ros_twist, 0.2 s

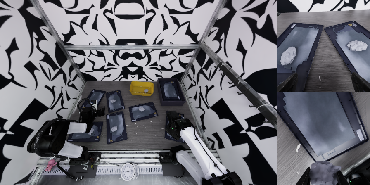R 145 -302 77, 11 -13 -99, -70 -71 2, 42. L 374 295 52, 88 -3 -47, -4 -100 -2, 94. Camera -49 -55 801, 62 -1 -78, -1 -100 1

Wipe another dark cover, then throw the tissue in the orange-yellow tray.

right_twist: {linear: {x: 0.136, y: 0.055, z: 0.073}, angular: {x: -0.10, y: -0.19, z: 0.22}}
right_gripper: {position: 0.000}
left_twist: {linear: {x: 0.000, y: 0.000, z: 0.000}, angular: {x: 0.00, y: 0.00, z: 0.00}}
left_gripper: {position: 0.094}
